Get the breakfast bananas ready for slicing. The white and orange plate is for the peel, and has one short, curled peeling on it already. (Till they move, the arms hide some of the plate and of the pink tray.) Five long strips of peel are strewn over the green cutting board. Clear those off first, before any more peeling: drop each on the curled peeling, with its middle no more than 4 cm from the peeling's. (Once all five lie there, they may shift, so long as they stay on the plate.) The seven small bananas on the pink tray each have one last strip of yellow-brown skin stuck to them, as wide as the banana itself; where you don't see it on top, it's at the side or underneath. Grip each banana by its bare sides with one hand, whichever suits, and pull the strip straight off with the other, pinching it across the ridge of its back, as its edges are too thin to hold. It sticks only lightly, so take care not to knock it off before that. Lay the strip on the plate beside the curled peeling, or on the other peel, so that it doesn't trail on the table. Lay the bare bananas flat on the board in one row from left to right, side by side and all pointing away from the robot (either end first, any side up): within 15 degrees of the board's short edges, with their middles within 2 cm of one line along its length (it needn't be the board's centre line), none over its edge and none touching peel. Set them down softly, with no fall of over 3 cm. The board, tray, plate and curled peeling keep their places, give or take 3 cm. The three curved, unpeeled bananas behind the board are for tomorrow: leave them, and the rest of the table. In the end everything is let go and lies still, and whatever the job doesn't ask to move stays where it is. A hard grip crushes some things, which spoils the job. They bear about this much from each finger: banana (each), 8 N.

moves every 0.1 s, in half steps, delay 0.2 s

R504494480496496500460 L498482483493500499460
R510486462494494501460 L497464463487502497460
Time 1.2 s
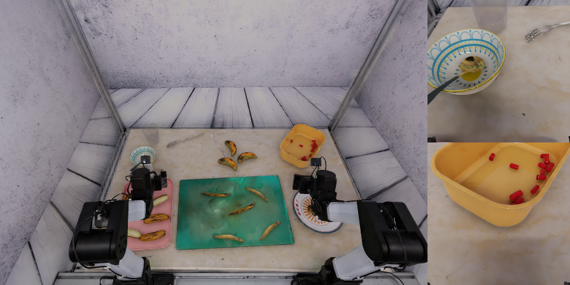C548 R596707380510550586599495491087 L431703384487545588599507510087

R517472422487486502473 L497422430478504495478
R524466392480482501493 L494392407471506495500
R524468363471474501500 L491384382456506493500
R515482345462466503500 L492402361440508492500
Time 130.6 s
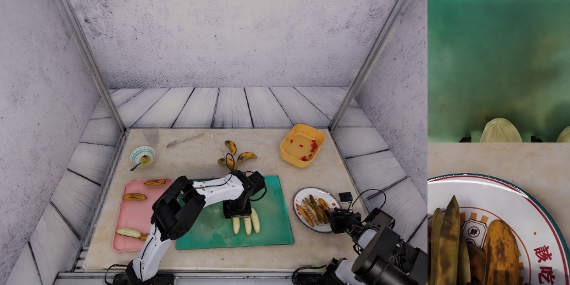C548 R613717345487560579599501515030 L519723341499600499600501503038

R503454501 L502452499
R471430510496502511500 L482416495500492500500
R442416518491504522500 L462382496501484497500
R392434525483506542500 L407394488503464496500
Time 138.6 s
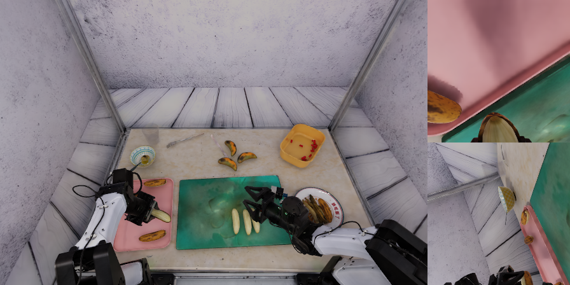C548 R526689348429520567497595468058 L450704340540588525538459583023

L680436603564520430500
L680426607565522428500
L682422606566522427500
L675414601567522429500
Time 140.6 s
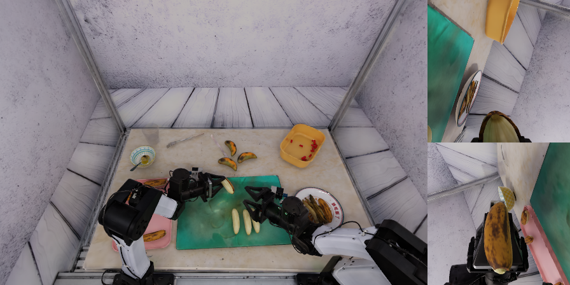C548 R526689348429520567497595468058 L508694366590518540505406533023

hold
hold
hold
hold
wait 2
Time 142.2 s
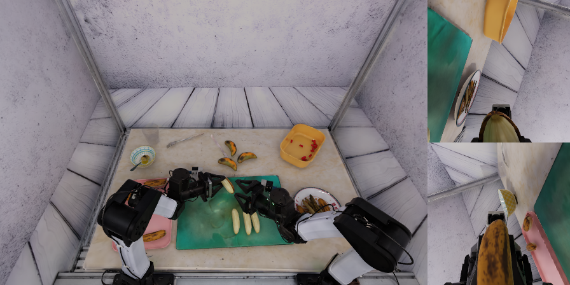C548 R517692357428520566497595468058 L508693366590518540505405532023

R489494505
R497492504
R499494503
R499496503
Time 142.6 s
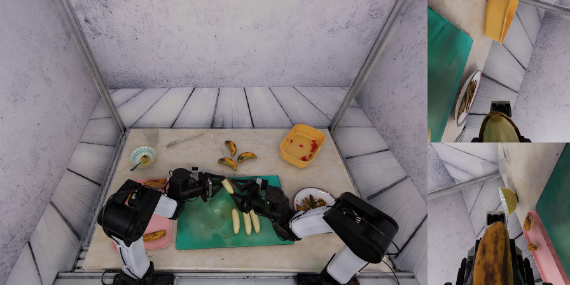C548 R514692358427519566496595469058 L508694366590518540505405532023

R499498503
hold
hold
R501500502500500500460
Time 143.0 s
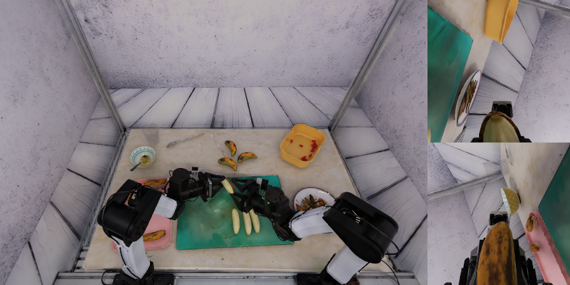C548 R514692359427518566496595470058 L508694366590518540505405532023

R500500500500500500460
R500500500500500500476
hold
hold
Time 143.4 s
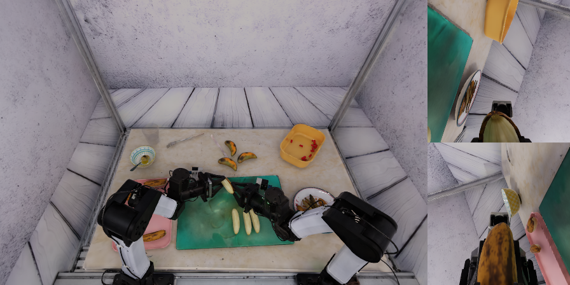C548 R514692359427517567495595470017 L508694366590518540505405532023

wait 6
R515502508
R532506515
R565510519501498497500
R601514524
R629516521514490469500
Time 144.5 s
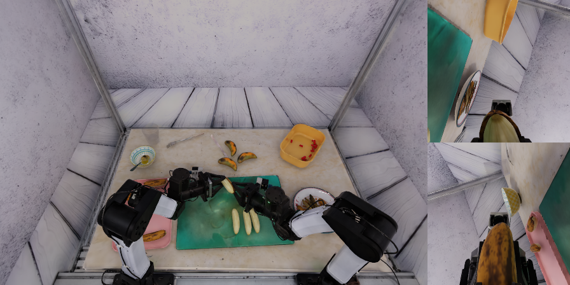C548 R517692361427517566495595469016 L509693366590518541505405532023

R629506512528474444500
R614498508538462419500 L499508489497506513500
R598514500538454401500 L500512482497510526500
R589530491535452391500 L501520466494520550500
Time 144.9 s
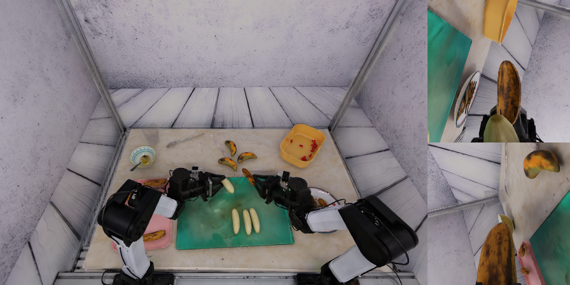C548 R542691370434523571512597480016 L508694366589519540506405532023

R592544479533452386500 L503528456492528569500
R608560447532454384500 L500550442486532585500
R616562423532454384500 L489576429479532597500
R618564388532456393500 L477598418472532605500
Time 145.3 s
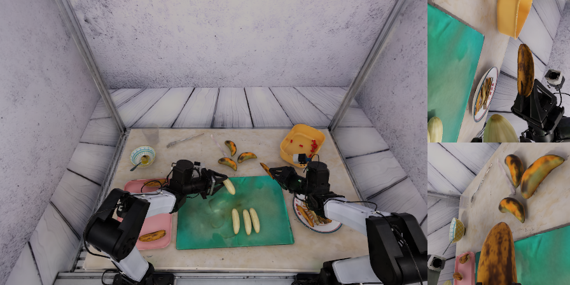C548 R559691373442543569562578504016 L511689364586538533531408525023

R616570364530456398500 L465600412472530610500
R611584345523460406500 L458594416473530612500
R600582346520460414500 L452596417475530615500
R568588371514462433500 L446594418475528615500
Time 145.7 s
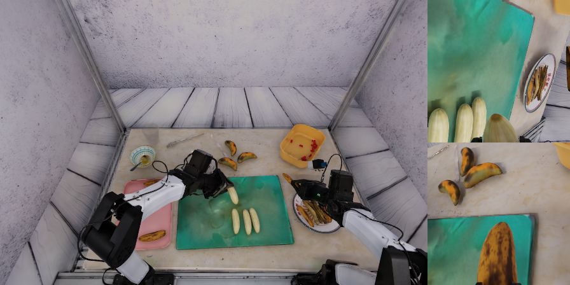C548 R582697358461556573591533524016 L515693355565574519571432520023

R533598396507462452500 L439584418477528616500
R497598430501466475500 L437584431479522602500
R480584456500472491500 L434584443483518587500
R478548478504480498500 L433584460485508563500
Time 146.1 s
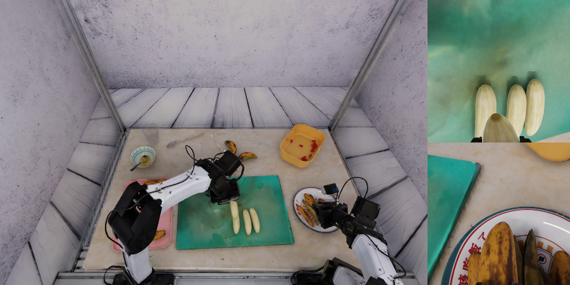C548 R595709343473563573594502533016 L516702345526596506596473508023

R482516491509486500500 L439580477488502544500
R487500495509490500500 L454566487492498529500
R486498494506492504500 L462566487493498521500
R483504488501494506500 L468566489494498519500
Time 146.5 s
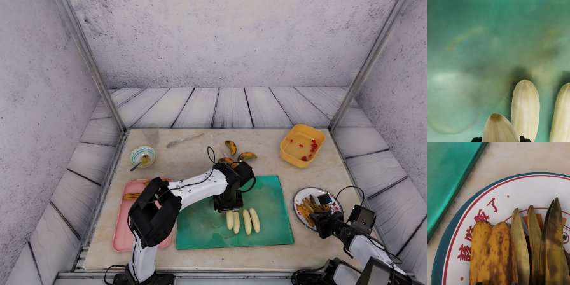C548 R594716341471564571592499539016 L512711342507600502600493504023

R482504487500496509500 L471566490493498517500
R484506486499496507500 L472552489493498517500
R488506488498498505500 L474540488494498514500
R492506493496498506500 L472532489494498514500
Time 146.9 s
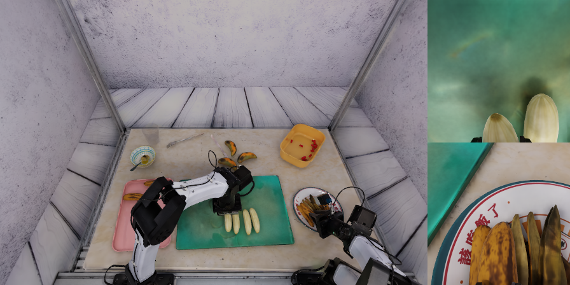C548 R593715341469562572591498541016 L511717341506600502600494504023

R496504496 L471532487492498515500
R498504496 L471530486492498515500
L471528486493498517500
L471526487492498515500
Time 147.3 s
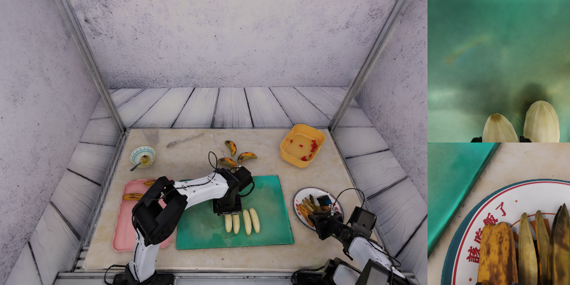C548 R592716340467562571591501542016 L511718342506600503600494504023

L479518490495498512500
L484508490495498507500
L490502494
L494500496
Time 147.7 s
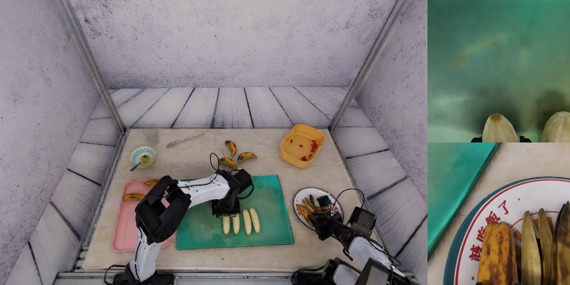C548 R592716340466562571591501542016 L509721341501600500600499504023

hold
hold
hold
hold
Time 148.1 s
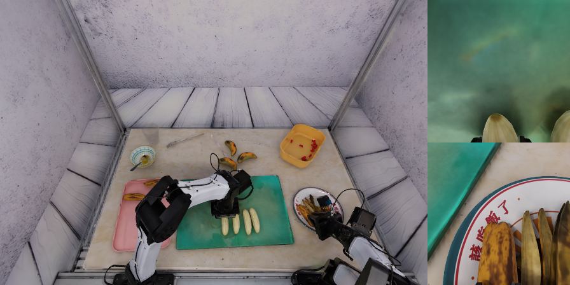C548 R592716339466562571591502542016 L508721340500600499600500504023

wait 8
R501498502501500497514 L503498501500500500516
R501500502501500497514 L502500499500500500516
R500500500501500497508 L503498501500500500508
L503498501
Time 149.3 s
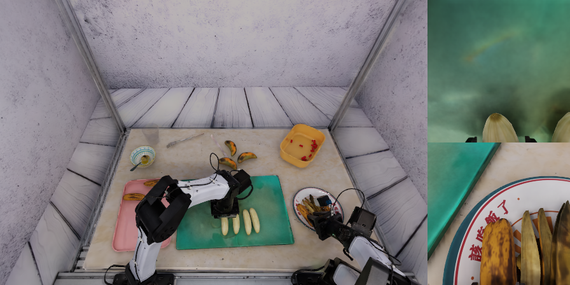C548 R592716340466562570591502542029 L508721340500600499600500505039

hold
hold
R498478501 L503474501
R498458501 L503450501
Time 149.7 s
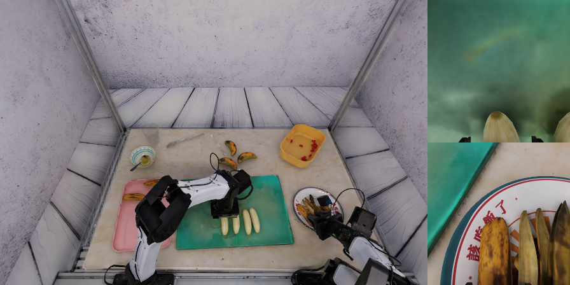C548 R592716340467562571591501542029 L508721340499600499600501505039

R472432520504500503500 L478418495502516499500
R444424536503500505500 L452392488503532496500
R398448546502502513500 L395408472503564496500
R382470554503510514500 L353436461503590496500
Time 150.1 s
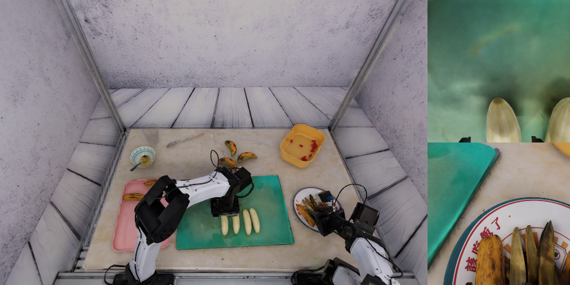C548 R588706343466559573589495546029 L506714340498600498600502501039

R372482543510518515500 L324476447499612503500
R376486534516528514500 L329492448499624503500
R378486516521532516523 L340494457502632499508
R382478509526536516523 L342490460504636496508
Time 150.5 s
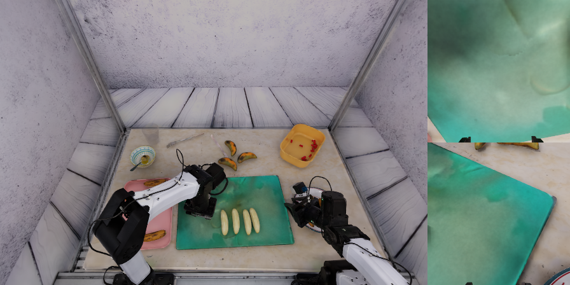C548 R562702346456557570583497555029 L479707333499600497593500463039

R383472507528536520512 L349490461504634496505
R383464507531538522500 L353494459504632498500
R385450512533536526500 L379498464502618499500
R381432517536532531500 L404498467502604499500
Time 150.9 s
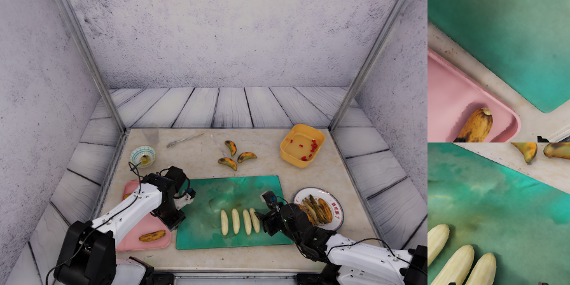C548 R537708340457555572583493555052 L454706327500600499563499422046

R407432519531530531500 L447498479502578499500
R431448514524526526500 L483498488502556499500
R471462514517522521500 L502500495502536499500
R493474512512516514500 L504500496502522499500
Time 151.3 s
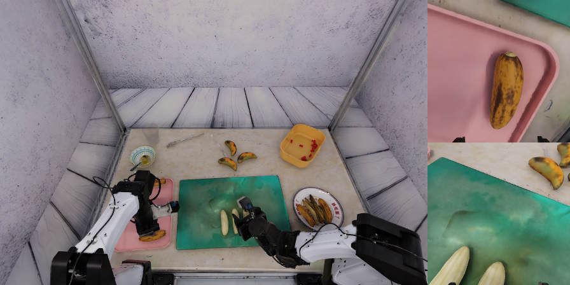C548 R518702340459541581588494548052 L441705324499600499531499405046

R504482512508512512500 L504500496502514499500
R502486508504510509500 L504500496504510498500
R501490506504508507500 L504500496504508498500
R500492504503506505500
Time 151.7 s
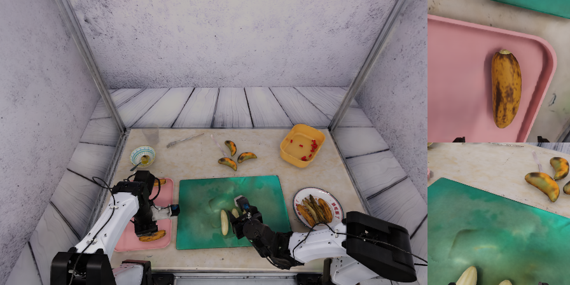C548 R517700341461538584589495544052 L441705324499600499525499403046

R499494503503504505500
R496494502
R498496501
hold
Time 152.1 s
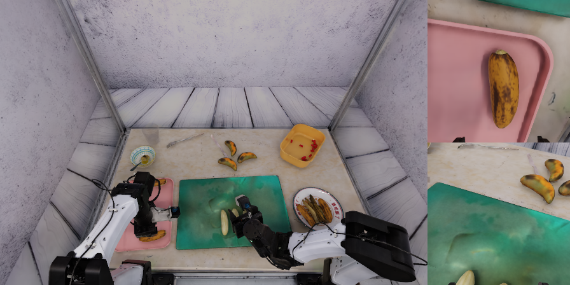C548 R518700341462536585591496542052 L441705323499600500523500403046

hold
hold
hold
L505516506500498500500
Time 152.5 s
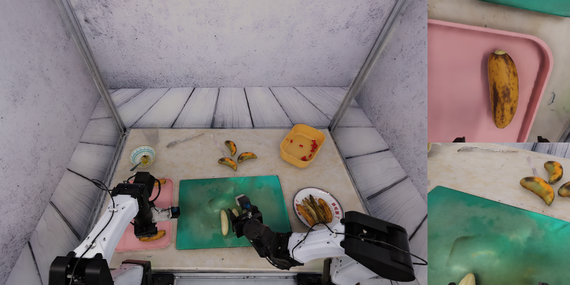C548 R518699341462535586591497541052 L441705323499600500523500403046

L511530508500496500500
L514544511
L514548515502492499500
L512548519504490498500
L510544520504490498500
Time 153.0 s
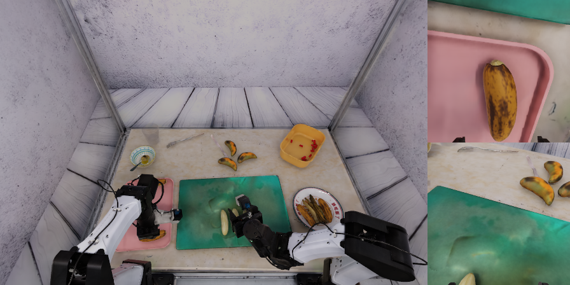C548 R518699341462535586591497541052 L443711323499600498522499402046

L506542517504492498500
L504540516504494500500
L503538510504494500500
L502538508504496500500
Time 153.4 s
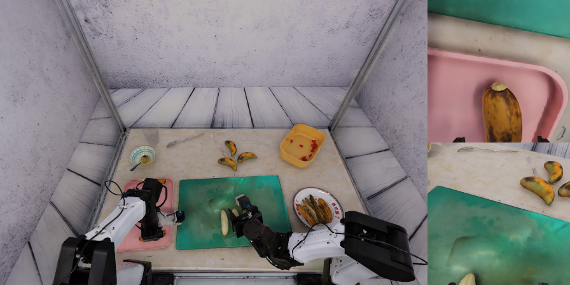C548 R518699341462535586591497541052 L444718323499600499524499403046

L504536503
L504534500
L504522503
L501512506
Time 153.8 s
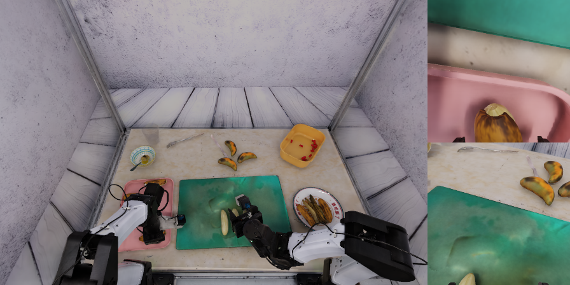C548 R518699341462535586591497541052 L444724322500600499524499403046

L500504509
L498504505
L499504503
L498504501
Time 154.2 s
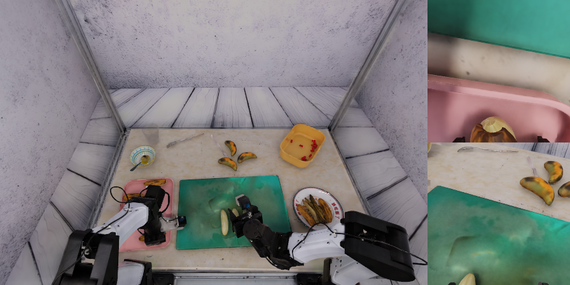C548 R518699341462535586591497541052 L445725323500600501524501403046

hold
hold
L498500501498498501476
L498500501498498501476
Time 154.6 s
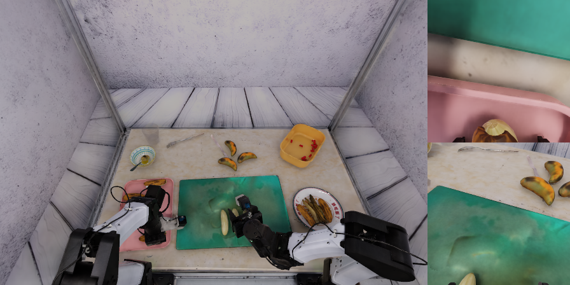C548 R518699341462535586591497542052 L445725323500600501525501403046

L498500501500500500487
hold
hold
hold
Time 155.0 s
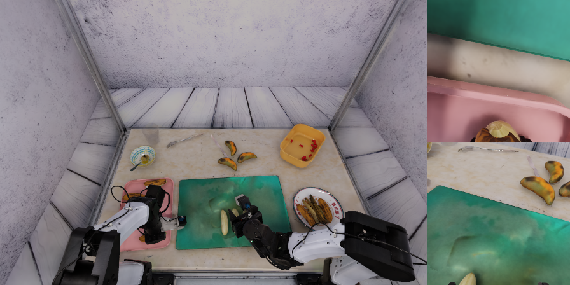C548 R518699341462535585591497542052 L445725323500600500526500403024

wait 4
L501474502
L501448502
L514404511500490500500
L527372518500478500500
L568402533496444500500
L601448541491410500500
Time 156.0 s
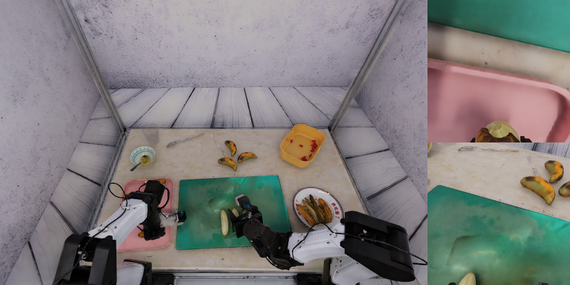C548 R518699341462535585591497542052 L447714327500600504528503404024

L622492549487384500500
L628506564491368500500
L629500581500360500500
L634496590504356498500
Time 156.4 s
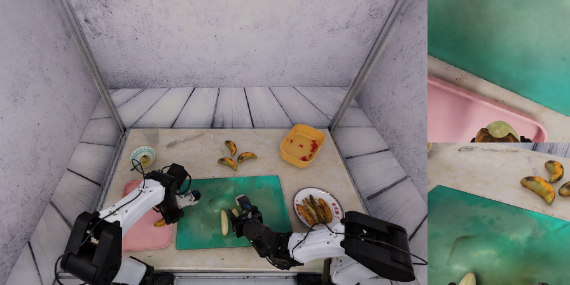C548 R518699341462535585591497542052 L465709336498600498562500422024

L635498592505356497500
L635502587504358498500
L626502578500364500500
L617502569498370501500
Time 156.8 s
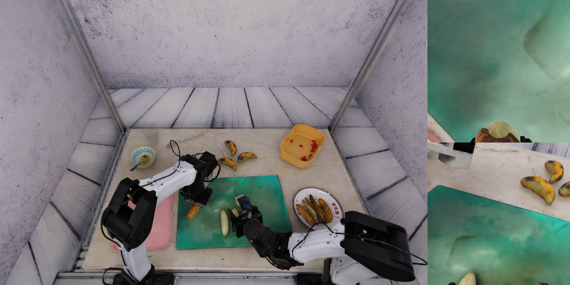C548 R518699341462535585591497542052 L489709352500600501597500475024

L585502549495392503500
L560502531494412505500
L523502506492442506500
L502502495493464508500
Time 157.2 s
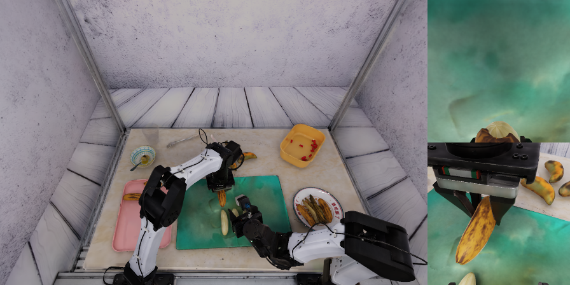C548 R518699341462535585591497542052 L508710364503600502596496527024

L491502487495480507500
L493500490496488506500
L496500493497494504500
L497502495497496504500
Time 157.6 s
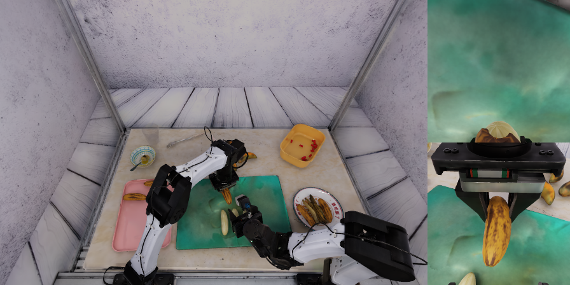C548 R518699341462535585591497542052 L508710364502600500591498541024

L498500496
hold
hold
hold
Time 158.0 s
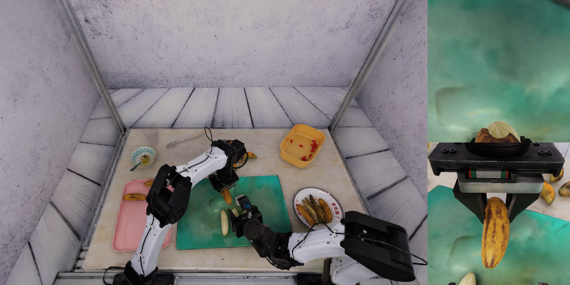C548 R518699341462535585591497542052 L508710364501600499591500542024

hold
hold
hold
hold
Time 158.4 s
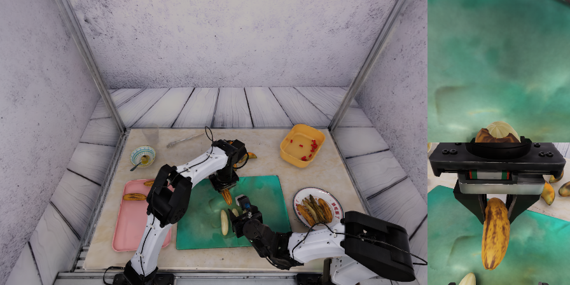C548 R518699341462535585591497542052 L508710363500600499591500542024

hold
R487502513499502503500
R474504529499504503500
R467510546
R466512557
R475512557
R477512552
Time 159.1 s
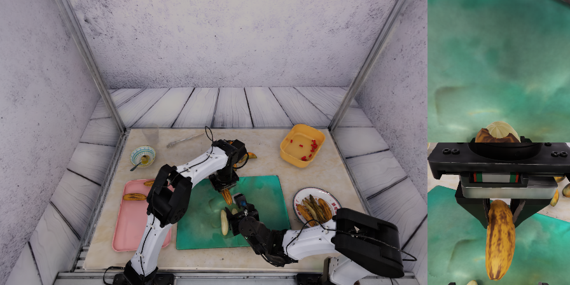C548 R515701346464537586592497540052 L508710363500600499591500542024

R477510545503498505500
R478510542503498505500
R481504529
R485498519
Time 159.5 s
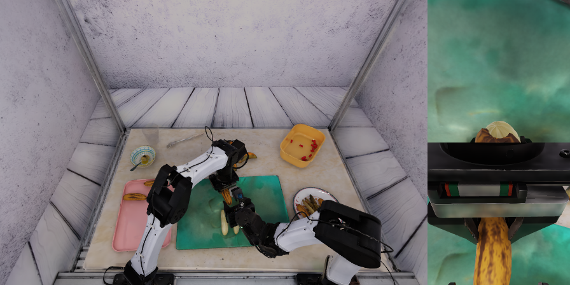C548 R513705352464537586592497539052 L508710364500600499591500542024

R486494512
R489496510
R489498510
R491498509
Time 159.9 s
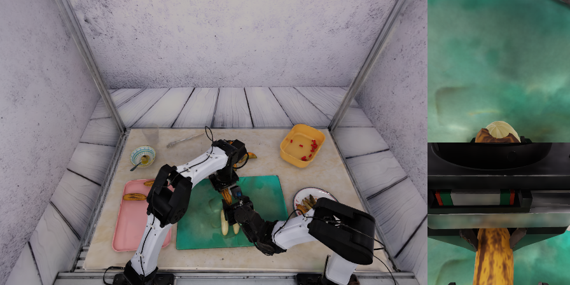C548 R512705353463536586592498540052 L508710364500600499591500542024

R494500510
R498500505
R499500503500500500462
R498500501500500500462
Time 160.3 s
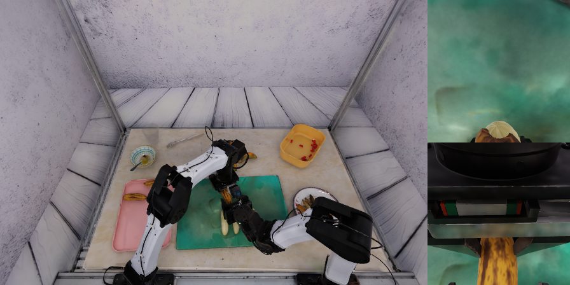C548 R511704355463535586592499540052 L508710364500600499591500542024

R500500500500500500480
hold
hold
hold
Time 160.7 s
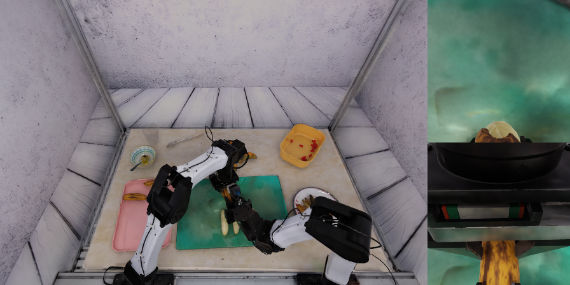C548 R511704355462535586591499540016 L508710364500600499591500542024

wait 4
R503484496
R505468493
R519458462
R530450434
R550454402 L494502501
R567482384 L493502504
R614510419490510494500 L496502502
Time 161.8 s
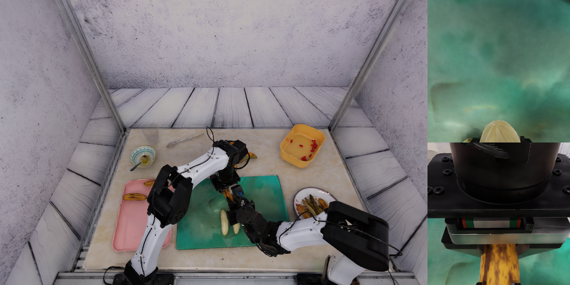C548 R514696347461533586591500542016 L509710363501600499591500541024

R652516460484516490500 L497502504
R683516505479524490500 L488500479500510500500
R689522520477522489500 L477500458500520500500
R682542517471514483500 L459490418500540500500
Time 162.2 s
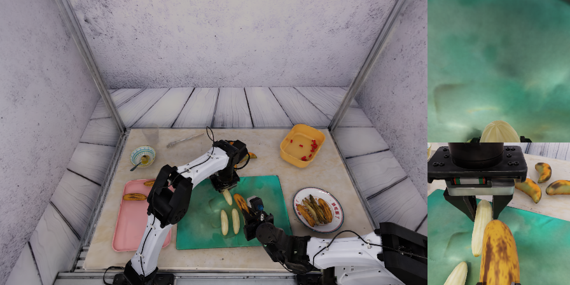C548 R534692339466534588593502536016 L508711363500600499591501541024

R673560506467506478500 L456466397505554493500
R660572494464496478500 L465464403512558488500
R647576485462488481500 L478480415511556486500
R634584478462480486500 L498514456510538488500
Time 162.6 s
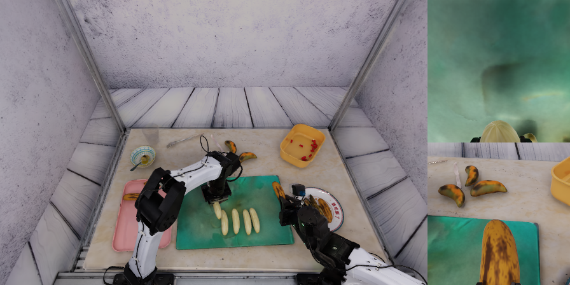C548 R569689347486538592599504514016 L497712346495600494597506522024

R615578476465474493500 L508536485509524491500
R599562480476466501500 L518538505509512491500
R592542492484464504500 L520534508507508492500
R565528506499464503500 L518534505505506493500
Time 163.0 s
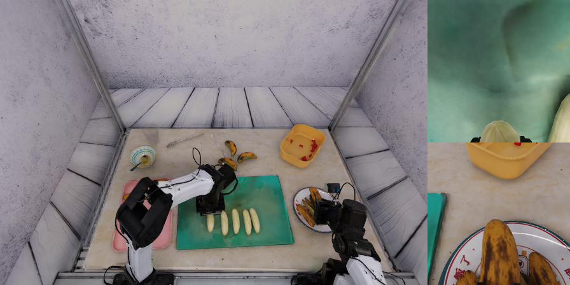C548 R602703345501558581600499499015 L494716340497600497600503508024

R546526515512466496500 L514538502503504496500
R509534513517468494500 L511528499
R496532511519476493500 L511516499
R484516508515482495500 L510506497
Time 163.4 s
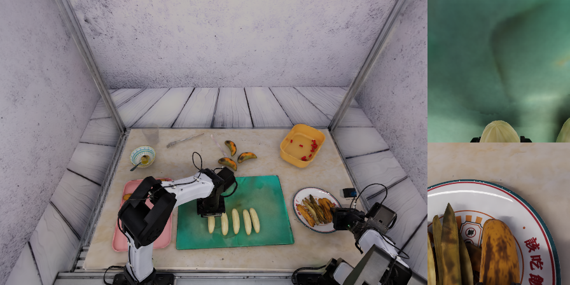C548 R615713344492565576600504507015 L495721341498600498600502507024

R480504505513486498500 L509502496
R485492505511490499500 L506502495
R481496503508492503500 L505502493
R479500497504492507500 L505502493
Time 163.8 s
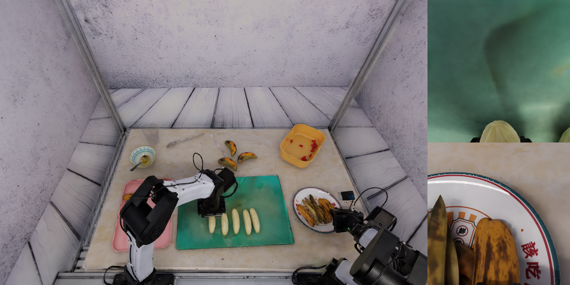C548 R616715345492561578599498512015 L496721341499600499600501506024

R475504495502492508500 L504502496
R479504495500494509500
R483506493499496507500
R488504495
